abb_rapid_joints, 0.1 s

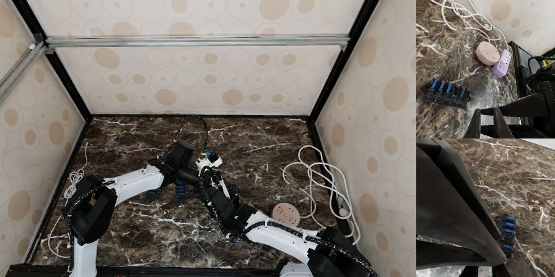R joints 49 75 38 -14 32 22, 279 -121 116, 75 6 -66, 19 -97 14, 16. L joints -40 118 81 -10 53 3, 296 -115 139, -20 -88 -43, -84 -8 54, 15. Camera -100 -74 929, 62 -1 -79, -2 -100 -1
T_ROB_R: MoveAbsJ [49.2,75.4,38.3,-13.9,31.9,22.4], vmax, fine, tool0;
T_ROB_R: g_MoveTo 15.9;
T_ROB_L: MoveAbsJ [-39.6,118.3,81.3,-10.1,53.4,3.5], vmax, fine, tool0;
T_ROB_L: g_MoveTo 14.7;

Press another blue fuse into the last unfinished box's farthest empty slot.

T_ROB_R: g_MoveTo 9.6;
T_ROB_L: MoveAbsJ [-39.5,119.5,80.3,-8.5,52.6,2.5], vmax, fine, tool0;
T_ROB_L: g_MoveTo 15.7;
